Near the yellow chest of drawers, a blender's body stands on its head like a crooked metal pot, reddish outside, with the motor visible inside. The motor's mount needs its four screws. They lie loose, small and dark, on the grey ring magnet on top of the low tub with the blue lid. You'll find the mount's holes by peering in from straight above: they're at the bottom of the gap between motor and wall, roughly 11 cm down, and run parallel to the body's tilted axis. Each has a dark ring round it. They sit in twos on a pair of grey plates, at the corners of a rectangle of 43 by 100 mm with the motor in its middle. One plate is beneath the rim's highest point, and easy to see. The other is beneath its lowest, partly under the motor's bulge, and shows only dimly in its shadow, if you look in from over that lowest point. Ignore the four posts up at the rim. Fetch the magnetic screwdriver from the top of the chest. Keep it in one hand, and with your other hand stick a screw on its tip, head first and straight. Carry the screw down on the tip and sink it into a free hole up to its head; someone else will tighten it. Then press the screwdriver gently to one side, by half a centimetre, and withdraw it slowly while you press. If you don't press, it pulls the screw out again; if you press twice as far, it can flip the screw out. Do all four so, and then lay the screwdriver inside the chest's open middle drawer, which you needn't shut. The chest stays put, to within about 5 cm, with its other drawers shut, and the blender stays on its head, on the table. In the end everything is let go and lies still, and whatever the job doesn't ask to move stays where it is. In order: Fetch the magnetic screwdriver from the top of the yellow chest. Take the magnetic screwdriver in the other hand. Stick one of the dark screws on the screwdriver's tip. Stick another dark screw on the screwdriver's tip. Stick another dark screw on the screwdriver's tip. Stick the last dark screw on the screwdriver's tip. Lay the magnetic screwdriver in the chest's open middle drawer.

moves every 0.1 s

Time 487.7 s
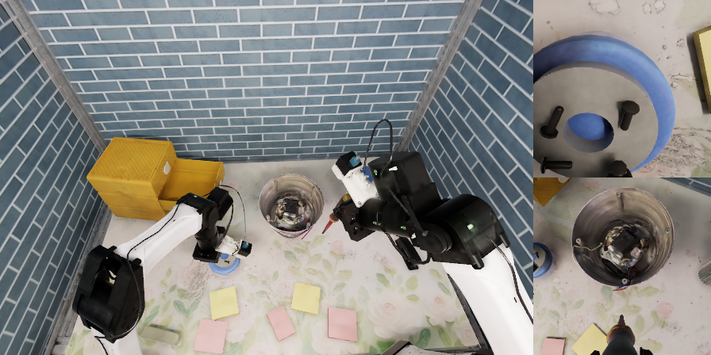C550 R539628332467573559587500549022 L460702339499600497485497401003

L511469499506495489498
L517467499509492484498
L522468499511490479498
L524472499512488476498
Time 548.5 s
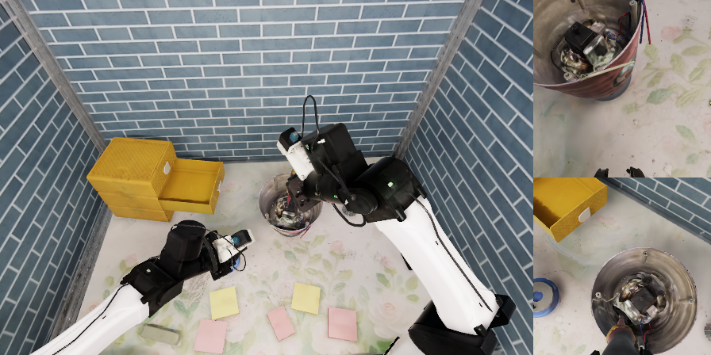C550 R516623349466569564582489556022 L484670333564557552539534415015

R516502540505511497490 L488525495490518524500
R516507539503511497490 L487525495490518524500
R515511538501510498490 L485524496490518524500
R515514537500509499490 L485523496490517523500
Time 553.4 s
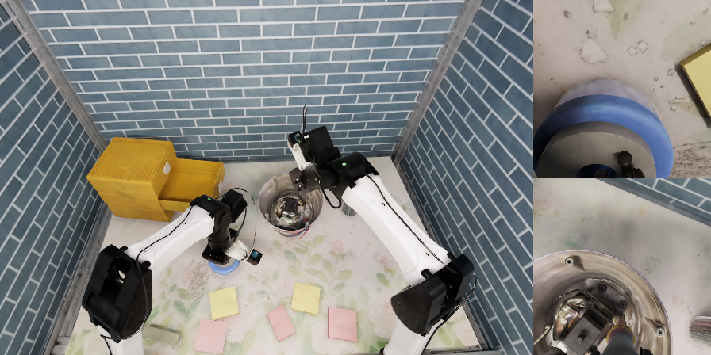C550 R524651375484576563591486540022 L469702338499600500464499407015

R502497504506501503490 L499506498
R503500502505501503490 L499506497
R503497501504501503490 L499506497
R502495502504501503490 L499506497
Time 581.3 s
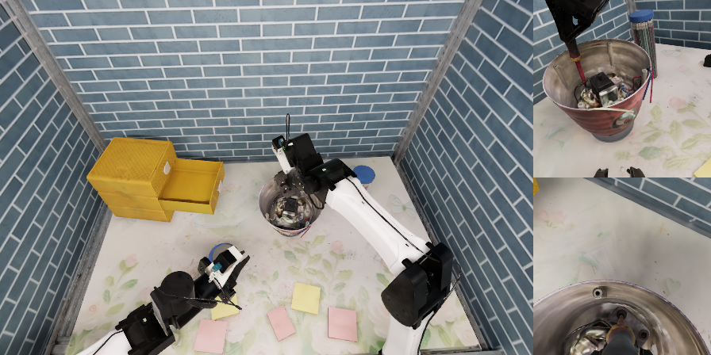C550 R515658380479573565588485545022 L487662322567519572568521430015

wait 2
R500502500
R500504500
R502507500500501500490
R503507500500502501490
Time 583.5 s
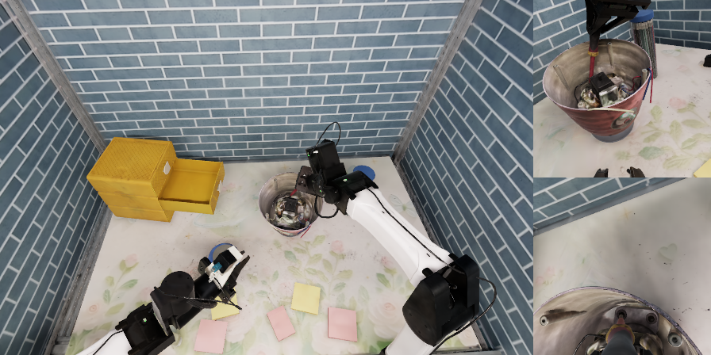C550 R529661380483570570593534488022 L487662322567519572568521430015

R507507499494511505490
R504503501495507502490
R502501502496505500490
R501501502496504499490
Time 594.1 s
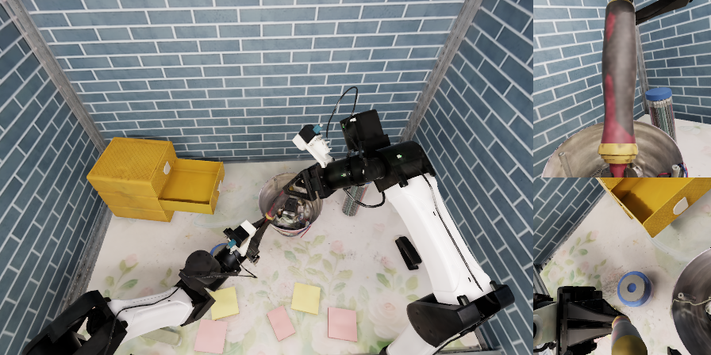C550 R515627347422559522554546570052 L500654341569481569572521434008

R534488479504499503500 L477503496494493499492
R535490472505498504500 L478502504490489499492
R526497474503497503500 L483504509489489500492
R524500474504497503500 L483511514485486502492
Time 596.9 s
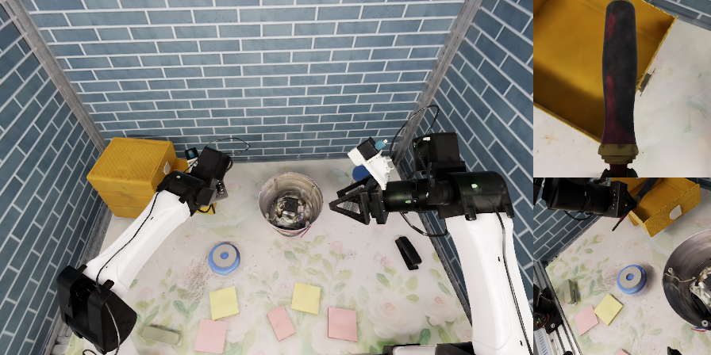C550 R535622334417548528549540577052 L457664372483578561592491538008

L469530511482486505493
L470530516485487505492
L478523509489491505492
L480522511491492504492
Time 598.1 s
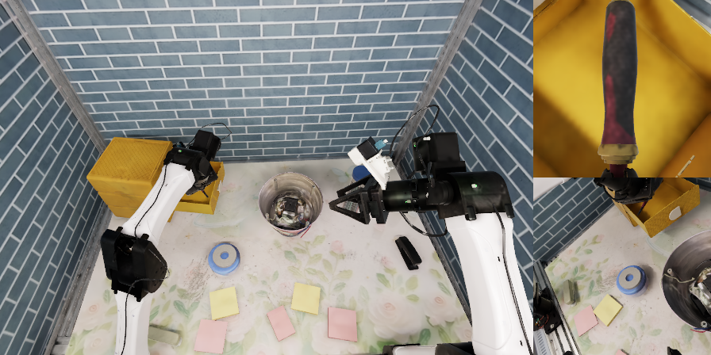C550 R535622334417548528549540577052 L444677390472584546581495558008

L488513498493497505492
L488512500494497505492
L488513500494497505492
L489513498493497505492
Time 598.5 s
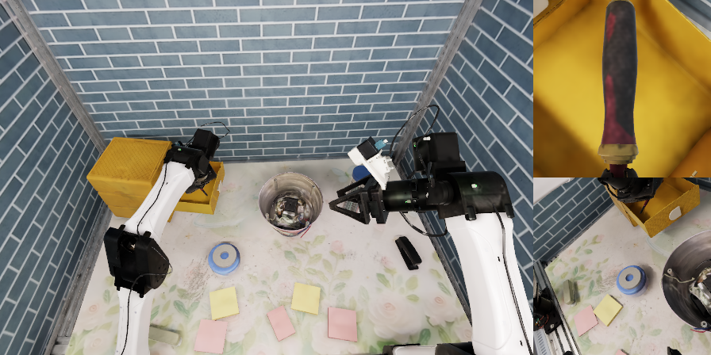C550 R535622334417548528549540577052 L442678392472584546580494560008

L490512496493498505492
L492510494493499505493
L492510491493499505492
L492509491494499505492
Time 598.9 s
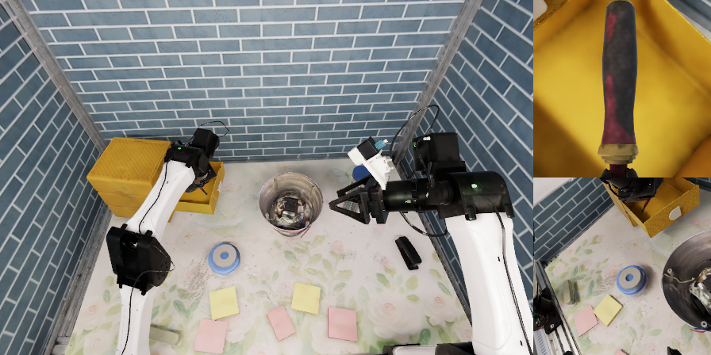C550 R535622334417548528549540577052 L442678393471585545579495561008

L493510492494499505492
L493510492494499505492
L493509492494499505492
L494507495496499504493
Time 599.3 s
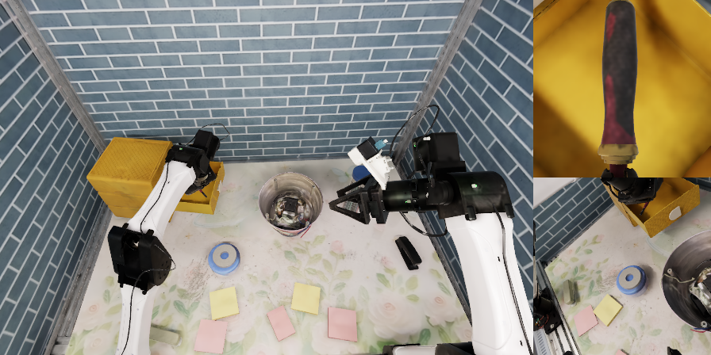C550 R535622334417548528549540577052 L441681391470586541579499561008

L495502497498499503492
L496498499
L498497500
L499497501
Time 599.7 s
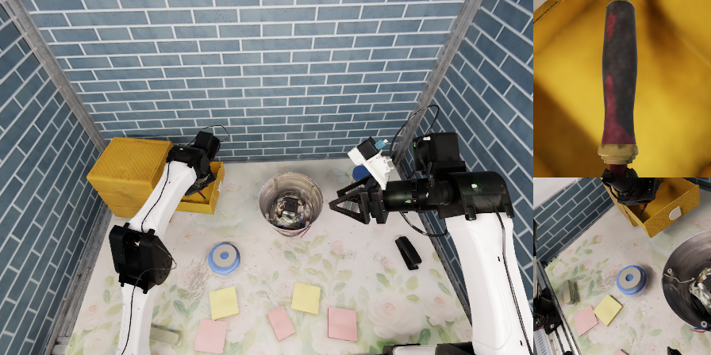C550 R535622334417548528549540577052 L440681390468586539579502561008

L499497501
L500498501
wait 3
L500501502
L499503503
L497507507
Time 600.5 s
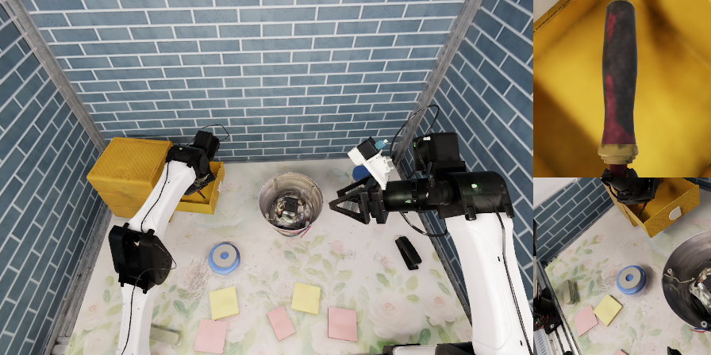C550 R535622334417548528549540577052 L440681391467586540579501562008

L495511511
L495516513
L497518513
L500513510
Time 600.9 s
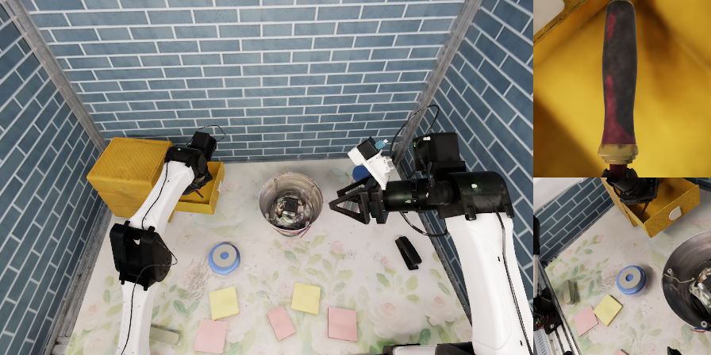C550 R535622334417548528549540577052 L437684394467586540577501564008

L502513507
L503515504500503500492
L503517502499503500492
L502514502
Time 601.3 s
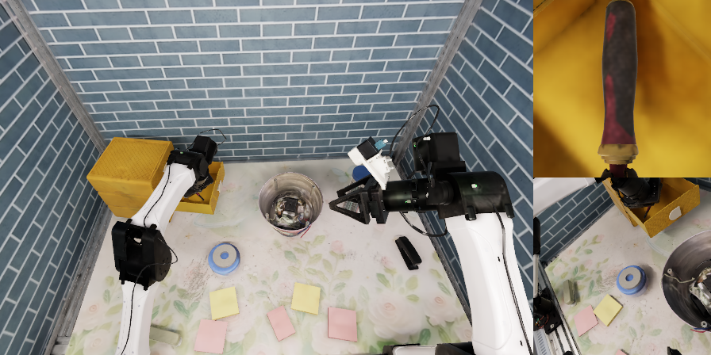C550 R535622334417548528549540577052 L437689394466586539577502563008

L502507504
L502505505502502500492
L502504503
L502503502
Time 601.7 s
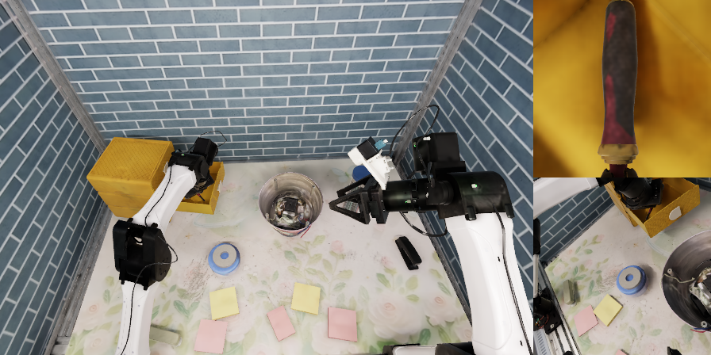C550 R535622334417548528549540577052 L437690395466585540577501563008

L502502500
L502502499
L502501498
L502501497499503499492
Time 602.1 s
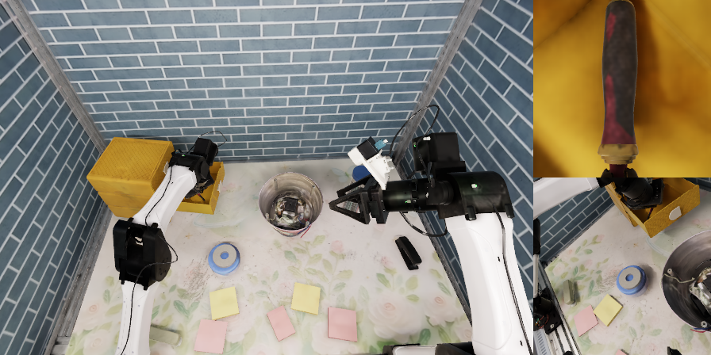C550 R535622334417548528549540577052 L437691396466585541577501563008

L502501497499503499492
L503501497498503499492
L503500496498503499493
L503500495498502499492
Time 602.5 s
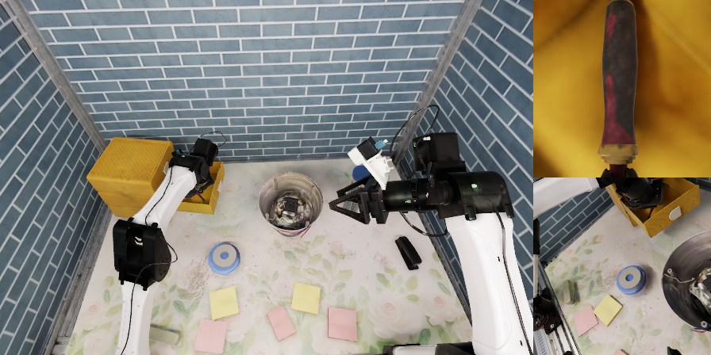C550 R535622334417548528549540577052 L436691396465584542578501563008

L503500496498502498493
L503500496
L503500497
L503500497
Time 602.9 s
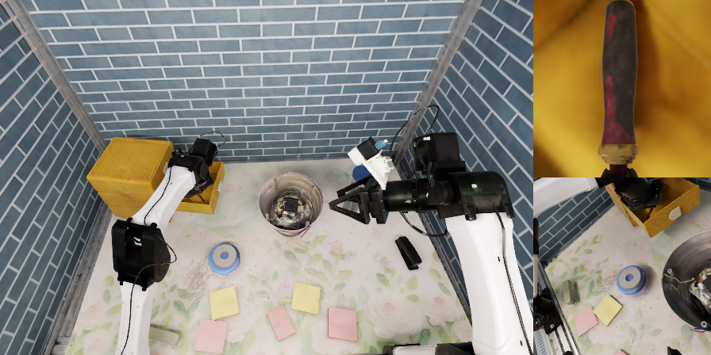C550 R535622334417548528549540577052 L436691396466585541579501562008

L502500497
L501500498
L500501499
L500501500500500500514
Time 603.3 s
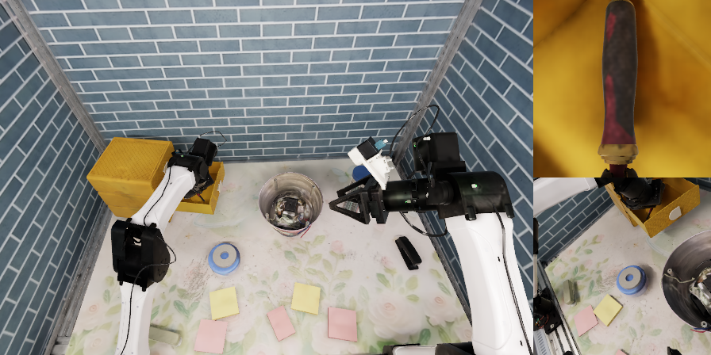C550 R535622334417548528549540577052 L437691396468585541579500562009

L499501500500499500512
L500500500500500500509
L498496504503499502500
L498495506503499502500
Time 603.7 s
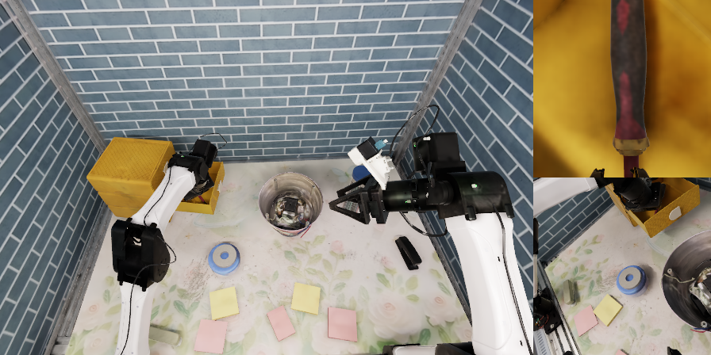C550 R535622334417548528549540577052 L437692394469587538579502561019

L497495506503499502500
L497495506503498502500
L498495506503499502500
L498494504503499501500
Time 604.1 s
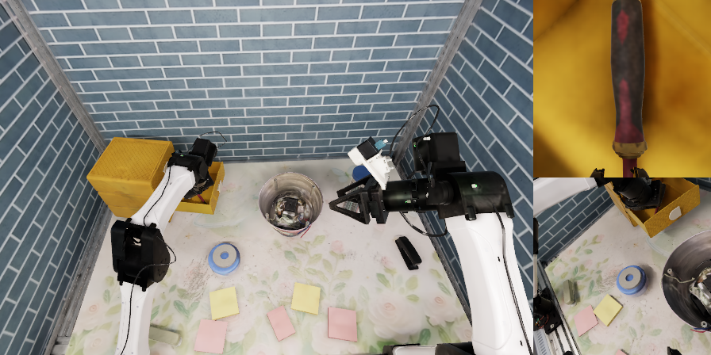C550 R535622334417548528549540577052 L437691395468586540579501561019

L498495502
L499488498
L499480495
L498471487
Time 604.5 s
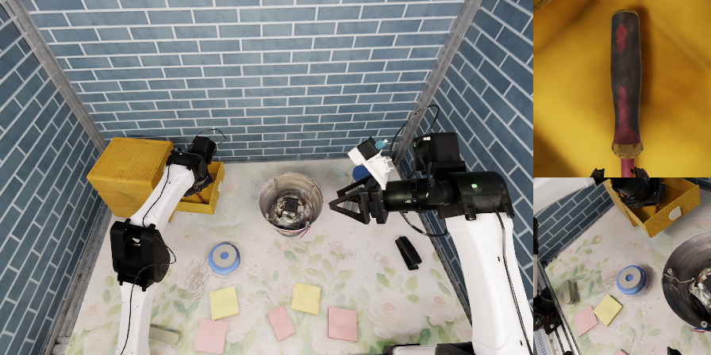C550 R535622334417548528549540577052 L437688395468585541579500562019

L496467479
L495461467
L494455460
L494456453
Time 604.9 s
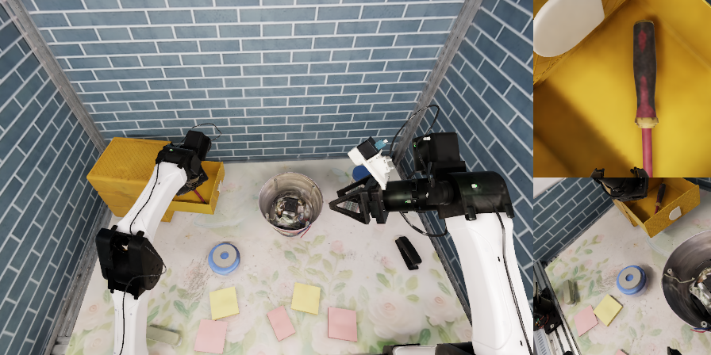C550 R535622334417548528549540577052 L435676388468585542579500561019

L495460452
L496467454
L496471456497499501500
L497481464496499501500
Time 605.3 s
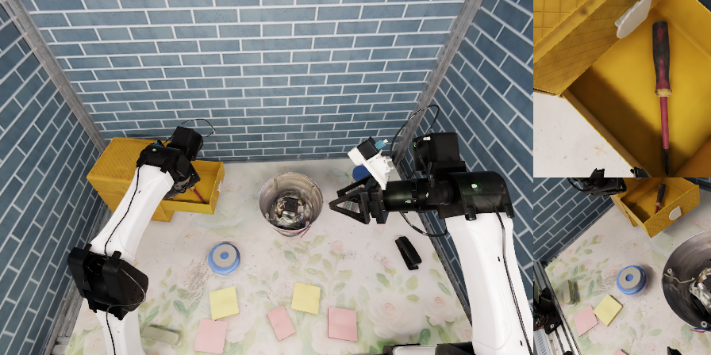C550 R535622334417548528549540577052 L434662376468584544579498561019

L498488471496499501500
L498497481496499501500
L499503487496499500500
L500504490496499500500
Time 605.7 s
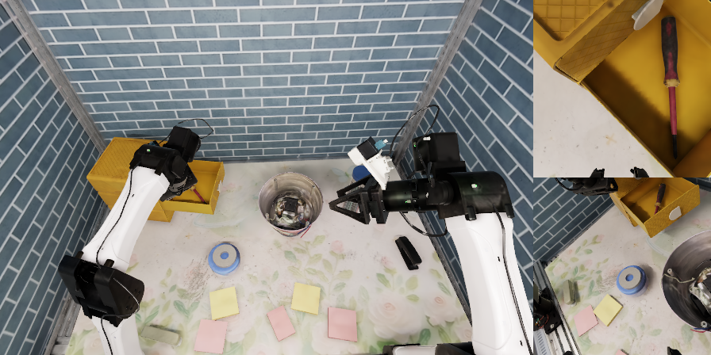C550 R535622334417548528549540577052 L434660372467584543579500561019

L501503492
L501503493
L501502494
L502502496
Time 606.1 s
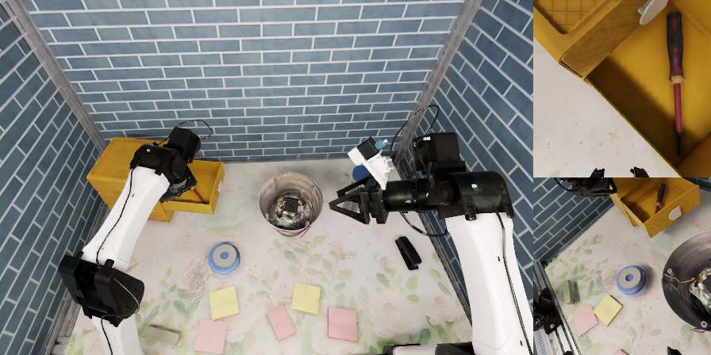C550 R535622334417548528549540577052 L433660370467585541578501562019

L502501496
L501501497
hold
hold
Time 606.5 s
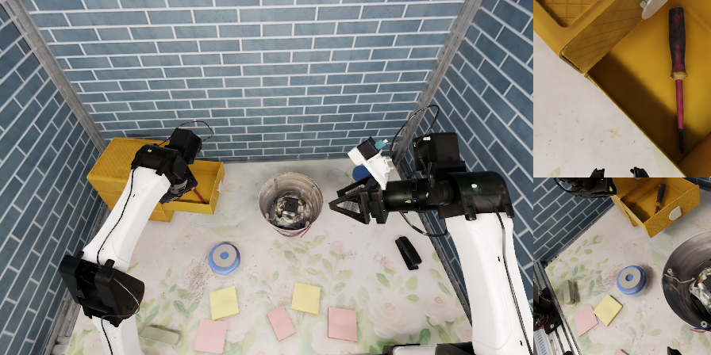C550 R535622334417548528549540577052 L434661370467585540578502562019

hold
hold
hold
hold
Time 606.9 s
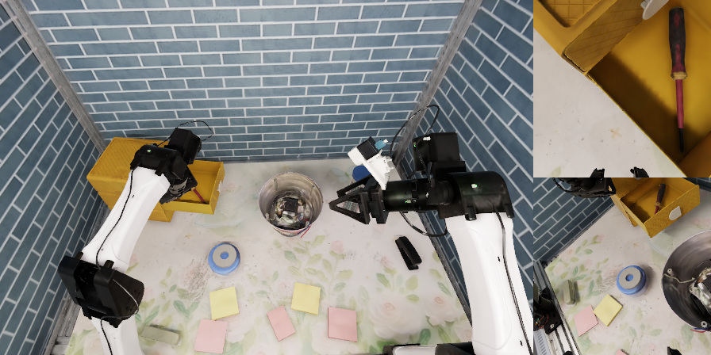C550 R535622334417548528549540577052 L434660370467585540578501562019

hold
hold
hold
hold
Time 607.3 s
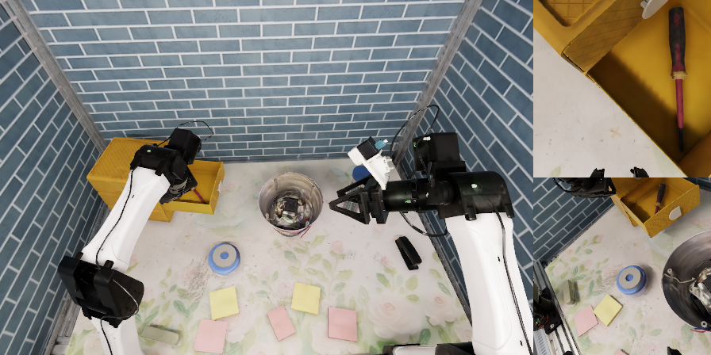C550 R535622334417548528549540577052 L434660369467585540578501562019

hold
hold
hold
hold
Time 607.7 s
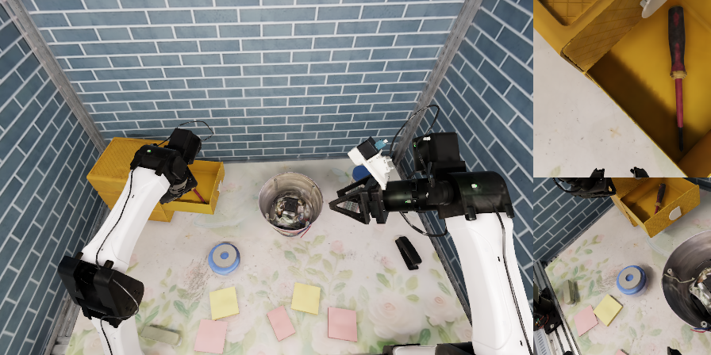C550 R535622334417548528549540577052 L434660369467585540578501562019

hold
hold
hold
hold
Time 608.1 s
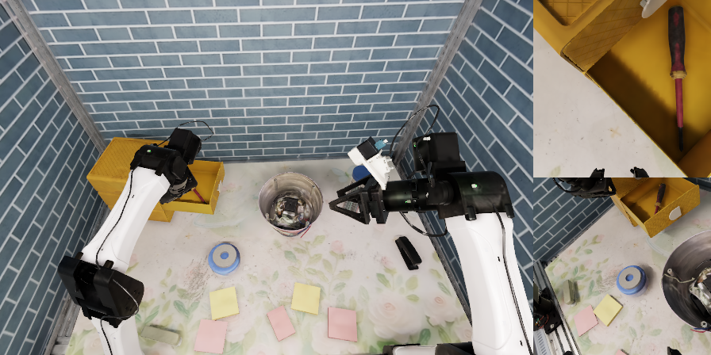C550 R535622334417548528549540577052 L434660369467585540578501562019

done
